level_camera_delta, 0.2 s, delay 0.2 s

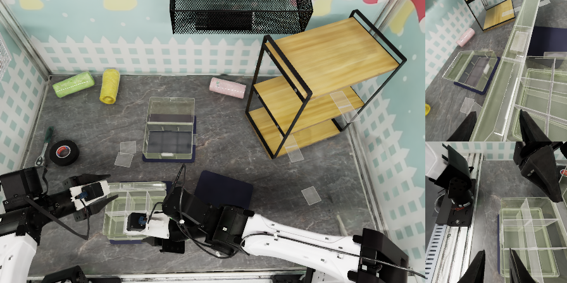R -124 693 123, -79 62 -3, -4 0 100, 27. L -234 692 235, 71 48 53, 37 38 -85, 50. Camera 863, 4 88 47, 100 -4 0

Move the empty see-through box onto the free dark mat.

R579497508501501497501 L500500500500500500501
